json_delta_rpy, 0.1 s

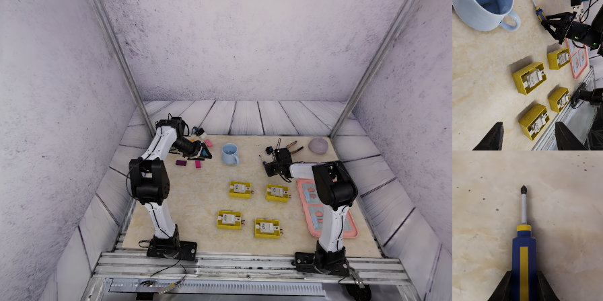R 457 -121 21, 57 29 -77, 45 -89 0, 22. L 352 201 210, 7 -70 -71, -28 -69 66, 49. Camera -186 57 890, 65 6 -76, 9 -100 0

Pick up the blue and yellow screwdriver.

{"right": {"position": {"x": -1.6, "y": -0.5, "z": 12.7}, "rotation": {"roll": 0.4, "pitch": 0.3, "yaw": -0.7}, "grip": 0.08}, "left": {"position": {"x": 0.5, "y": -3.5, "z": -0.2}, "rotation": {"roll": -0.2, "pitch": 0.3, "yaw": 0.1}, "grip": 0.55}}
